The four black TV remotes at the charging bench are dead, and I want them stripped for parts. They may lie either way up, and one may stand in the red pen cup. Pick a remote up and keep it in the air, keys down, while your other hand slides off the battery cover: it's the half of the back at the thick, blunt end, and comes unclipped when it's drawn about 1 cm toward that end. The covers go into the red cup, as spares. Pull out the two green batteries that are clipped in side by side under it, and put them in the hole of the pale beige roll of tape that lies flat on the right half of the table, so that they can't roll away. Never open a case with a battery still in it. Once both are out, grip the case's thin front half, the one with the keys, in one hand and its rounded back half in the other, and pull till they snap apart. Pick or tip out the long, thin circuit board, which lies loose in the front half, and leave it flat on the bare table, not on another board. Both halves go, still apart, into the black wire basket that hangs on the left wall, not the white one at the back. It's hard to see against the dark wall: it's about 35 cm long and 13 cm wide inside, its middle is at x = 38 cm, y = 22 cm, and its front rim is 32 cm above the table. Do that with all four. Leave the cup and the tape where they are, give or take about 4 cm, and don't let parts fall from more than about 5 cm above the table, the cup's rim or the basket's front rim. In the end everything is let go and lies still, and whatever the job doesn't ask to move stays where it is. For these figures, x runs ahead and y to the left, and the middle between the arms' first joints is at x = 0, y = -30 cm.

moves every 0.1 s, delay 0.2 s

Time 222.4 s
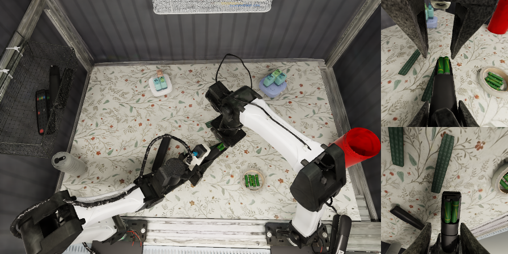C565 R517686320486599496563506423035 L506689308571542556562500421034

R502516493495501497500
R503516493495501496500
R504515492494501496500
R504511493495501496500
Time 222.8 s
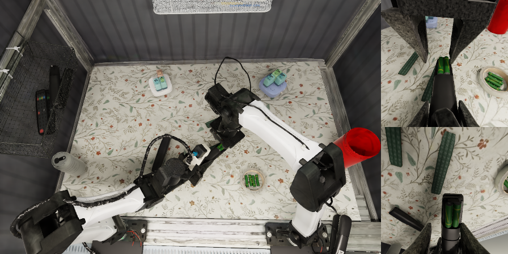C565 R517688320485599496563506423035 L506689308571542556562500421034

R504511493494501496500
R505512492494501496500
R505512492494501496500
R505513492494501496500
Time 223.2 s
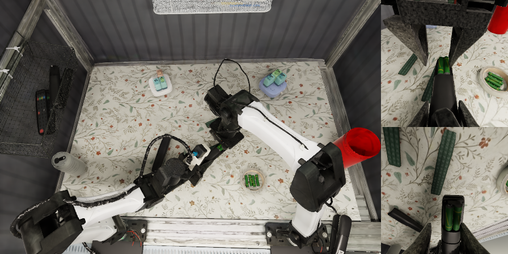C565 R516689320485599496563506423035 L506689308571542556562500421034

R505512492494501496500
R505511493494501496500
R505510492494501496500
R505510492494501496500
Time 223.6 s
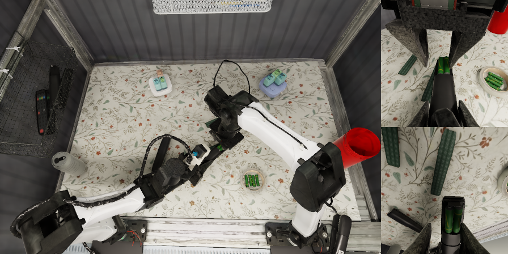C565 R516690320485599496563506422035 L506689308571542556562500421034

R505510492494501495500
R506510492494500495500
R506509492495500496500
R505505494496500497500
R504502496497500498500
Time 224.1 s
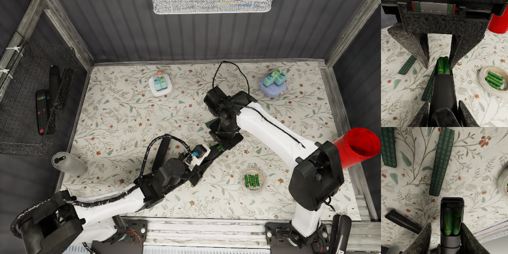C565 R516692319486599494563504422035 L506689307571542556562500421034

R502500497
hold
R499498501
R499497502
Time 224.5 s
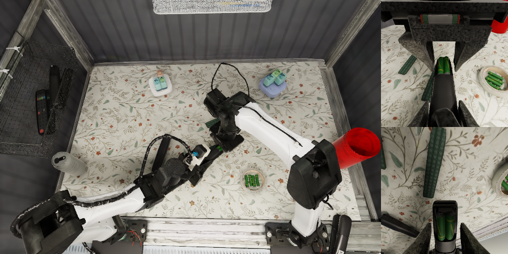C565 R517693317489599490563499422035 L506689307571542556562500421034

R499497502
R499497503
R498498503
R499498502
R499499502
hold
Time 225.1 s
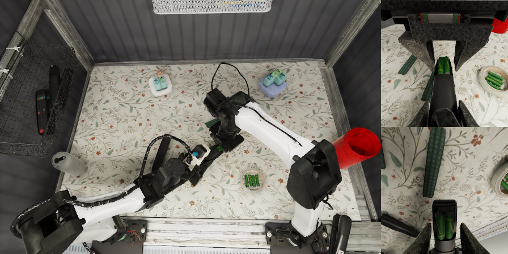C565 R517693318489599490563499422035 L506689307571542556562500421034

hold
hold
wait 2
R500500500501500500465
R500500500501500500465
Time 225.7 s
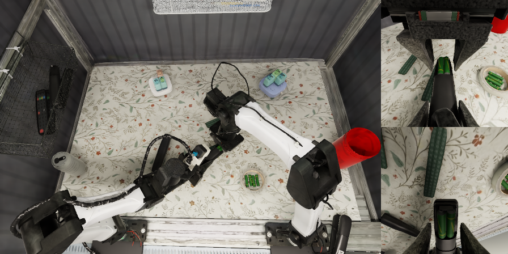C565 R517692318488599490563500422035 L506689307571542556562500421034

R500500500501500500481
R500501500500500500481
R500500500501500500481
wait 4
R500499500499500501490
R501497501498500503490
R501494501497500504490
R500493500496500505490
R500491500496500505490
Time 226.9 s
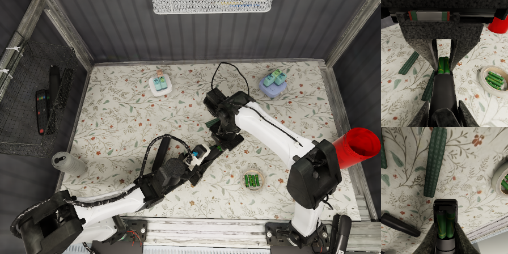C565 R517692318488599490563500422020 L506689308571542556562500421034

R500489500496500504490
R501487500497500503490
R501487500497500503490
R500489500497500503490
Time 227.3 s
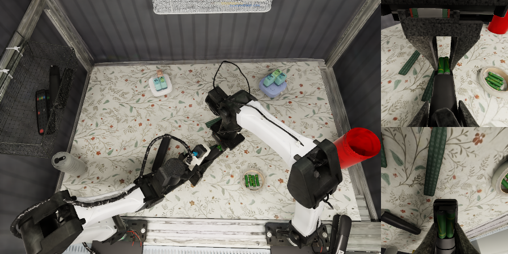C565 R517692318486598489563500422020 L506689308571542556562500421034

R499491499497500503490 L499503499
R499492499498500503490 L498503499
R499492499498500503490 L498504499
R499492499498500503490 L498504499
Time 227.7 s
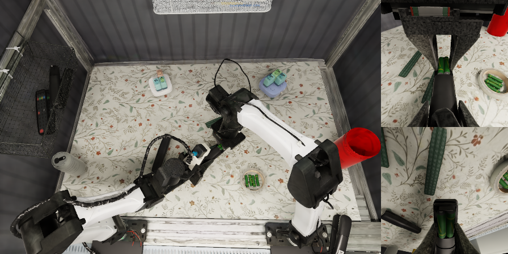C565 R518691318486598489563500422020 L507688308572540557562500421034

R499493499498500503490 L499504498
R499494499 L499505498498500502490
R498496499 L498507498498500503490
R498498499 L498508499498500503490
R498499499 L497508499498500503490
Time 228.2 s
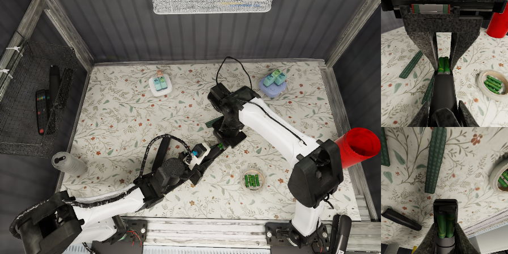C565 R518689318484598487563500422020 L507687308572539557562500421034

R498499498 L497509498498500503490
R498499498 L498508498498500503490
R498499499 L498508498498500503490
R498499499 L498508498498500503490
R498500499 L497508499498500503490
R498500499 L497508499498500503490
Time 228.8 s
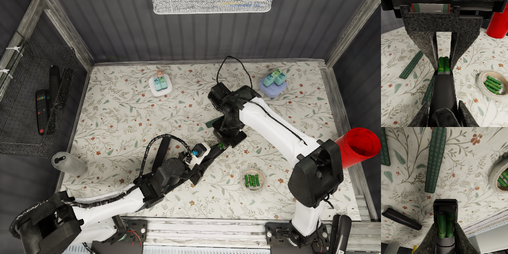C565 R518689318484598487563500422020 L507687308572539557562500421034

L498508499498500502490
L499506498
R503501502 L502497500
R505503503502500496490 L505485503504500494490
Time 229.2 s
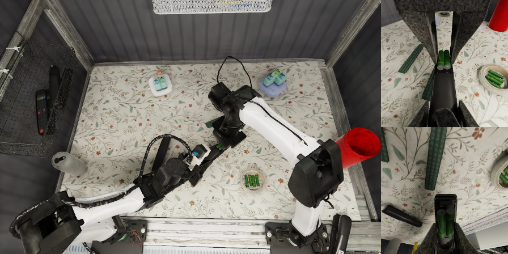C565 R517688318481597485563501422019 L505691307570546555562500421034

R506503503502500496490 L507481505505500493490
R505503503502500496490 L507480505505500493490
R504503502502500497490 L507481505505500493490
R503502501 L506482504505500493490
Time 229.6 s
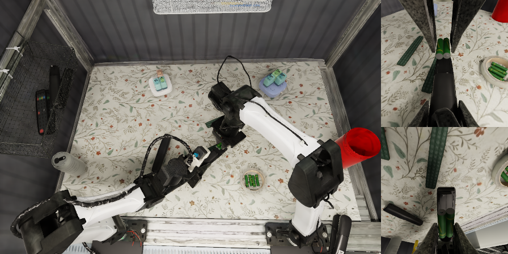C565 R517688318481597485563501422019 L504694306568549554562501421034

R502502500 L505485504504500494490
L503489503503500496490
L502493501
L501497500
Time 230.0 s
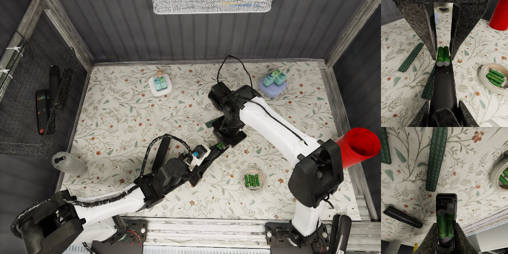C565 R518688318483598487563501422019 L506690307570544556562500421034

hold
hold
hold
hold
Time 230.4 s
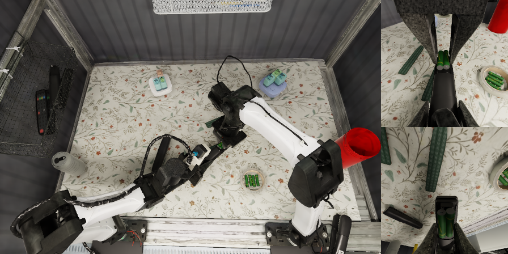C565 R518688318483598487563500422019 L506689308571543556562500421034

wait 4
R501493501
R503487502
R509482508
R515477513
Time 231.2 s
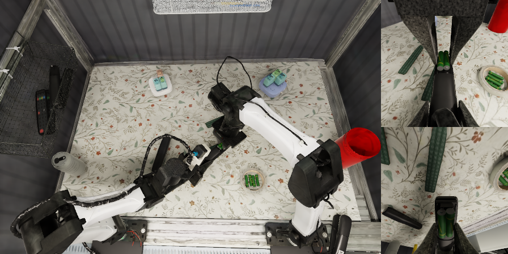C565 R518689318483598487563500422019 L506689307571543556562500421034

R515480512501496500490
R515487508500492498490 L500502500
R516496498501485497490 L500502500
R519500494503480496490 L500502500
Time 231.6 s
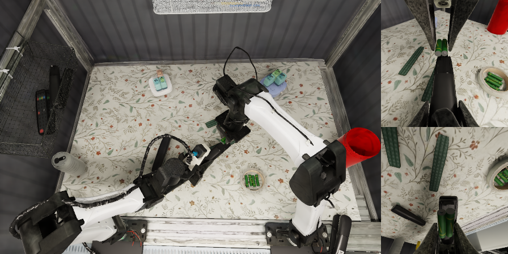C565 R521683321482598489562502422019 L506689307571542556562500421034

R525506487504476496490 L500502500
R529507481506475496490 L500502500
R530509479508474497490 L500502500
R529511480509474498490 L499502501
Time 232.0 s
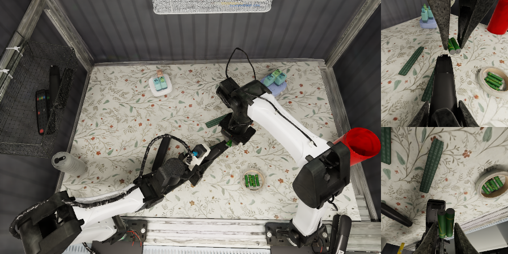C565 R526685317488598486575500434019 L506689307571542556562500421034

R520509489508480499490 L499502501
R518512490508481500490
R518516488508480500490
R518516487506483499490
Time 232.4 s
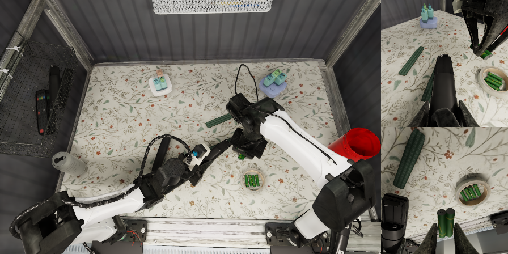C565 R534688307493599489587501451019 L506689307571542556562500421034

R518515486507482499490
R517517487508480499490
R515515488507483499490
R514515489507481498490
